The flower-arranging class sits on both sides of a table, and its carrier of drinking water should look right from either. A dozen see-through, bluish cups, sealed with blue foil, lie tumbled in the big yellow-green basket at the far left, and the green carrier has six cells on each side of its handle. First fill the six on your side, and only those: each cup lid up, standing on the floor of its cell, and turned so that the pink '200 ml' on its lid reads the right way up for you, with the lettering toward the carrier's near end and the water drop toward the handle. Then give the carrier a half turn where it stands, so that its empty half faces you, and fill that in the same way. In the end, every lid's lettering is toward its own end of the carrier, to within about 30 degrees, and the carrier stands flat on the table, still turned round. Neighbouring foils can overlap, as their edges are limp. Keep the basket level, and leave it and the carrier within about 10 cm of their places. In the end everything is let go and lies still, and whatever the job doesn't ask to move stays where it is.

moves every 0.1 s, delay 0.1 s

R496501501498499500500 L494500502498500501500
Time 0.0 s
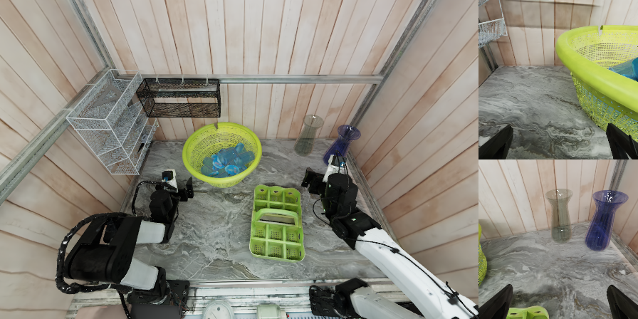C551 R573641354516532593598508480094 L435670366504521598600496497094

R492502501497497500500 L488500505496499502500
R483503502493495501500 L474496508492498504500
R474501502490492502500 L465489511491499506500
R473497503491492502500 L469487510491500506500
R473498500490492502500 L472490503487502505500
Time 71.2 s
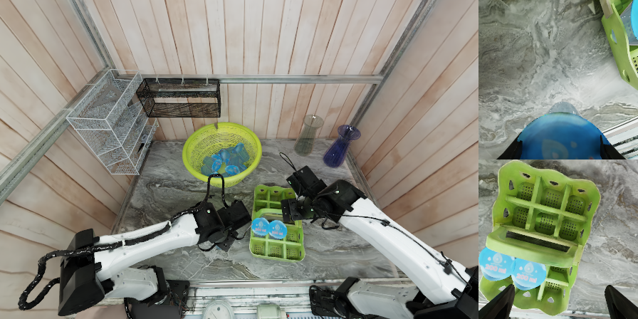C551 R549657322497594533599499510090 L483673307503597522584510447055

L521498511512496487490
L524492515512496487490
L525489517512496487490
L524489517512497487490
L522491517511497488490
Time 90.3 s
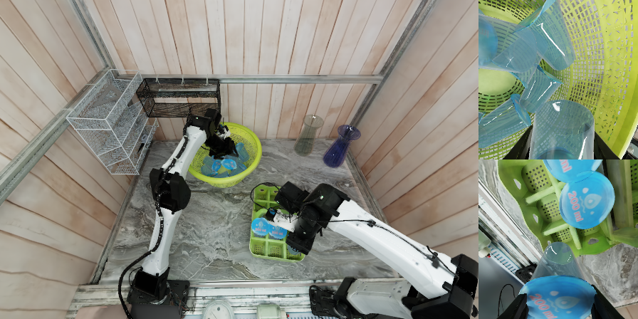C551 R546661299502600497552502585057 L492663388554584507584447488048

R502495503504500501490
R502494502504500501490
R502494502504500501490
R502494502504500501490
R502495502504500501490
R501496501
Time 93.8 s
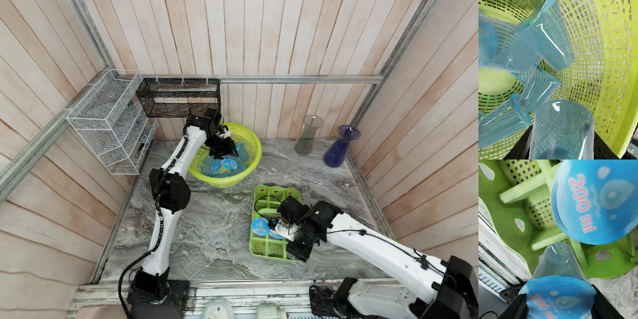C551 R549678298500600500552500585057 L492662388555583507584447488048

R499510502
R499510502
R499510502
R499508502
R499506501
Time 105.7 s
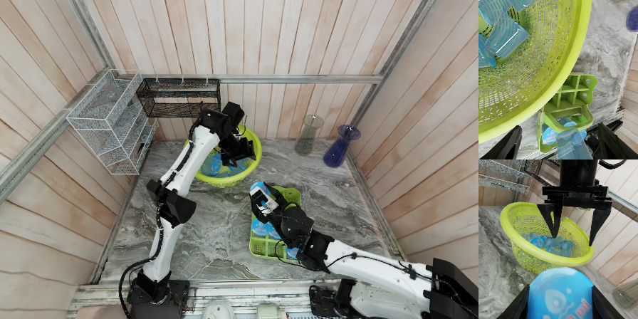C551 R514641335455513588578458546057 L504643366544590509590456500076

R513503480475516513490 L458513537523514518500
R514503478476516512490 L456504538524514517495
R514502477477516511490 L454501537525514516495
R514503481481514508490 L463498531521511513500
R516503480482515507490 L463502528519510513500
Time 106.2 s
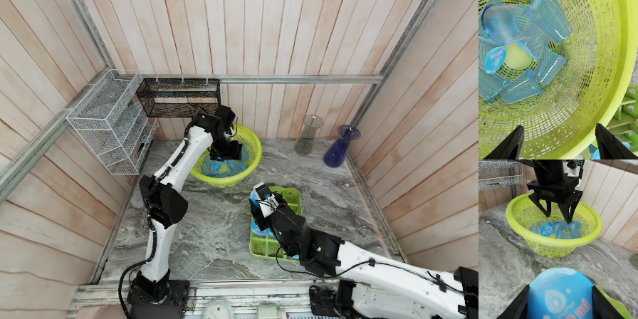C551 R514639328463531587588483544057 L490651376527594521595477479071

R517502477481516507490 L462504529518510513500
R516501480485513506490 L467504524515507511500
R517501479484515506490 L471500522513505509500
R520505477482517504490 L476497519512504508500
R521503474481520504490 L482496513509503506500
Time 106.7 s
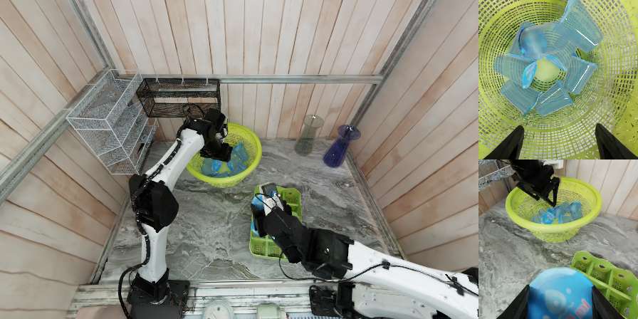C551 R515637321469546583594501534057 L479655382518594530594492467071

R523504474481522504490 L486494510507501504500
R529511476481525502490 L489493508506500503500
R533514478482526499490 L490493506505500502500
R535516481484527497490 L490494505504499502500
R537516483485528496490 L490494504504499502500
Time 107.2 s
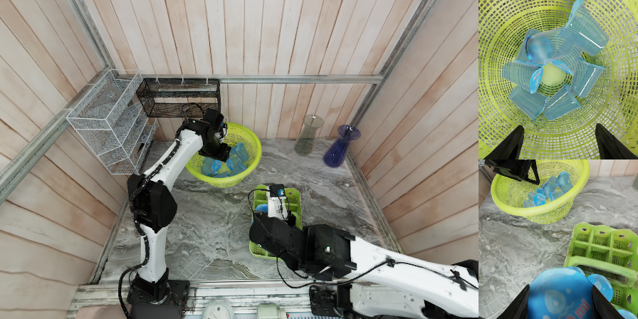C551 R518637313481563575598516511057 L478655384517593533593496463071

R539517487487529495490 L491495504503498502500
R540517489489529494490 L495497502
R541519492490529493490 L498499502
R543520495491529492490
R546521499493530492490
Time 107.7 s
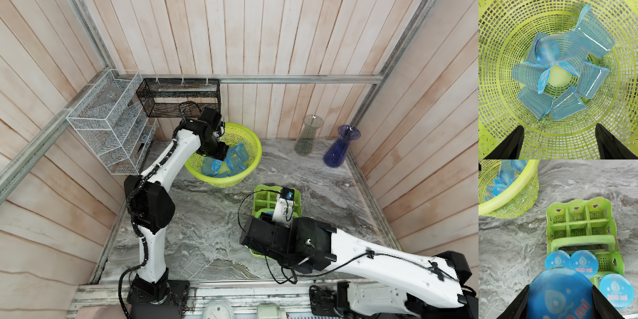C551 R525644310504575566596515478057 L475654384515592537594499465071

R547521500494529491490
R548521501495528490490
R548522500495525488490
R544520498495520487490
R541517496496516487490
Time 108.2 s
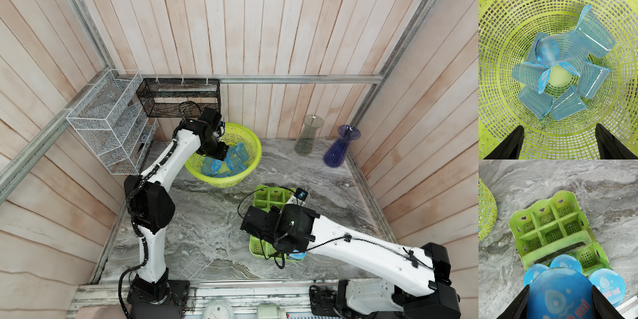C551 R535652314525579556583512446057 L475654385514592537594499465071

R537513495496513488490
R535512494496511488490
R533510493496509487490
R530509492496507487490
R528507492496506488490
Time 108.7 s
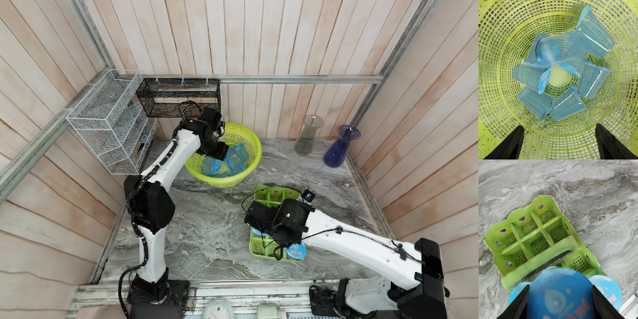C551 R542656315535579550574510434057 L475653385515592537594499465071

R527505492496505488490 L500502499
R527505493496505488490 L500502499
R527506492496505488490 L500502499
R526505492496505488490 L500502499
R523504491496503488490 L500502499
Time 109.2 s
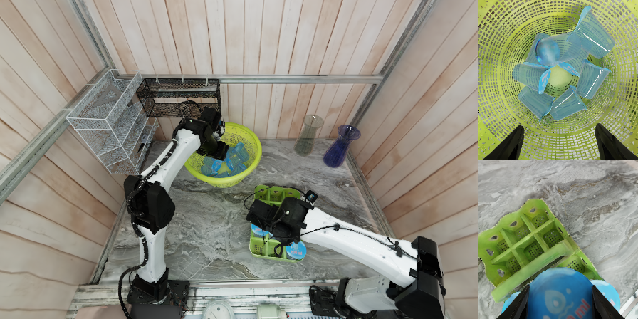C551 R545658316539579548571508430057 L475653385514592537594499465071

R521502491496502489490 L501502500
R520501491496501489490 L500502500
R520501491496501489490 L500502500
R520500491496501489490 L500502500
R519500491497501489490 L500502500
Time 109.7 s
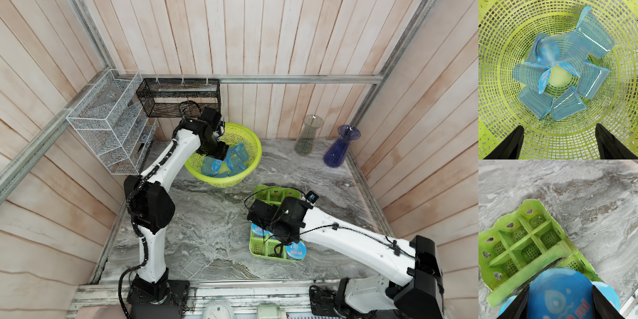C551 R546659316540579547570507429057 L475653385514592537594499465071

R516498493497501490490 L500502500
R513497495498500492490
R510496497499500494490
R506496498500499496490
R503497499
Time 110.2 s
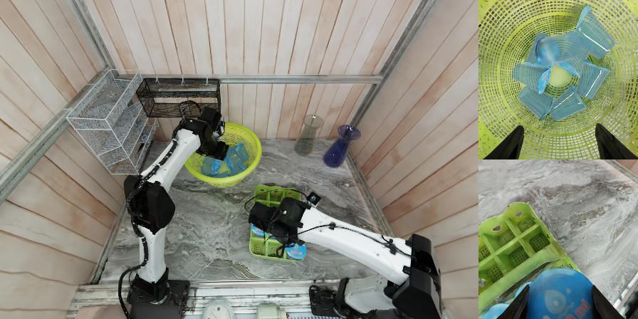C551 R550660314547577544569499428057 L475653385514592537594499465071

R501498500
hold
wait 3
R499500501 L501503501500503500500
R500501501 L502504503500505499500
R500504502 L504507507500511498500
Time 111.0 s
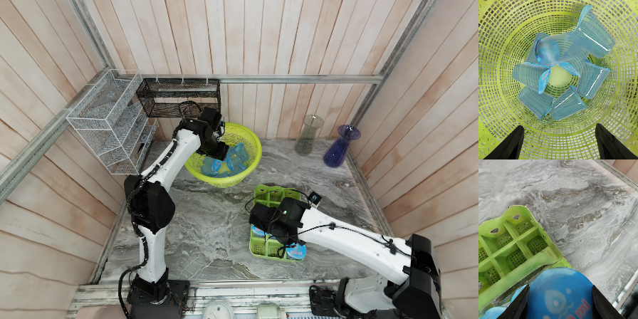C551 R551659314548576544569498428057 L475653385514592537593500464071

R500507502 L507510511500516497500
R500510503 L510511516501522495500
R499513503 L513508519503526493500
R499514504 L514504519505528492500
R498515504 L515502518507530491500
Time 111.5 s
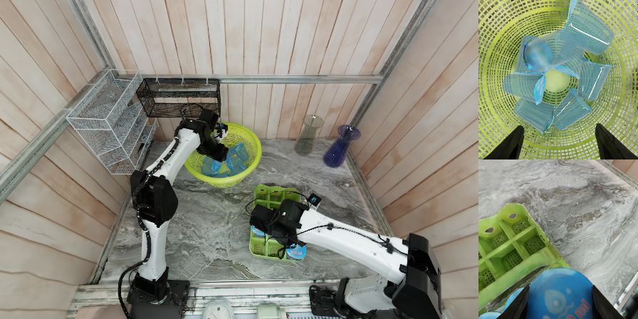C551 R552662314549576543569497428057 L476660389523593530585496447071

R499513505 L515501517508530490500
R499512505 L515502517509530490500
R499511505 L514501517510530489495
R499511505 L513501517512530489495
R498512505502499503490 L512500516513530488500
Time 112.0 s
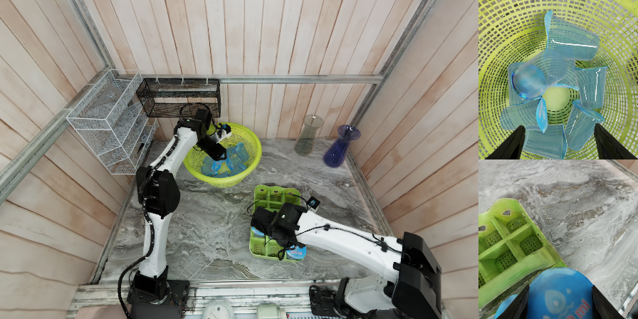C551 R553667314549576543569497427057 L478665396540588525563493423068

R497514504 L511499515514529487500
R496519504 L510497515515528487500
R495523504 L509496514516528486500
R495526505 L508495513517527486500
R495527505 L508495512517526486500
